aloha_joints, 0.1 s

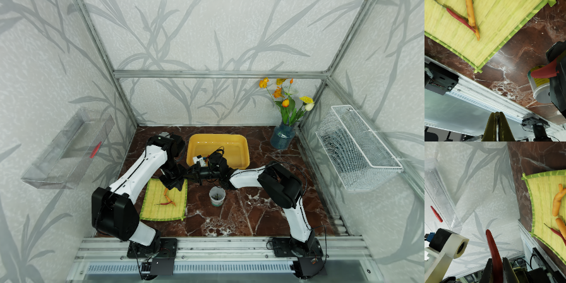R joints 51 123 71 41 -39 97, 272 193 154, -1 99 -15, -24 -14 -96, 10. L joints -19 86 78 -89 12 -61, 194 193 183, -20 -17 -97, 68 -74 -1, 2. Camera -128 59 868, 64 -1 -76, 0 -100 0
[-0.326, 1.500, 1.361, -1.551, 0.213, -1.070, 0.03, 0.885, 2.153, 1.234, 0.722, -0.687, 1.693, 0.10]

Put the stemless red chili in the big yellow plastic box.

[-0.352, 1.510, 1.368, -1.539, 0.207, -1.076, 0.00, 0.808, 2.124, 1.357, 0.394, -0.735, 1.506, 0.08]
